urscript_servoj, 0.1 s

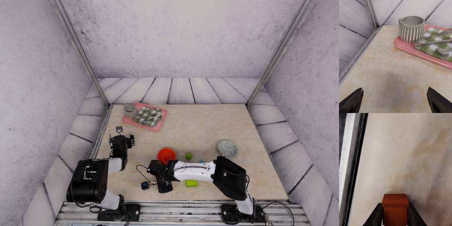R joints 71 117 79 -40 -10 -35, 120 104 22, -6 25 -97, 96 27 0, 30. L joints 2 89 25 38 -15 -3, 386 351 97, 87 26 -42, 25 -96 -8, 88. Camera -95 51 895, 65 1 -76, 1 -100 0
servoj([1.2478, 2.0503, 1.3796, -0.6928, -0.1701, -0.6050]) # right
rq_move(167) # right
servoj([0.0310, 1.5618, 0.4344, 0.6579, -0.2621, -0.0539]) # left
rq_move(0) # left

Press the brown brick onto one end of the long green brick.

servoj([1.2464, 2.0479, 1.3882, -0.7093, -0.1771, -0.6046]) # right
rq_move(255) # right
